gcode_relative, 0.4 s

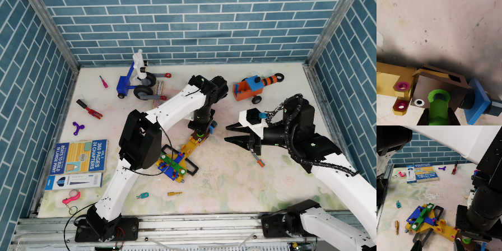R 220 -87 245, 21 94 -27, 98 -20 6, 32. L 335 -16 64, -1 0 -100, 90 -44 -1, 19. Camera -100 31 833, 51 0 -86, -2 -100 -1

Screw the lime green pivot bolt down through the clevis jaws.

T1 G91 G1 X0.0 Y0.0 Z0.0 A0.0 B0.0 C0.0 S32.4
T2 G91 G1 X1.0 Y0.9 Z0.1 A-0.1 B-0.1 C-0.1 S5.3
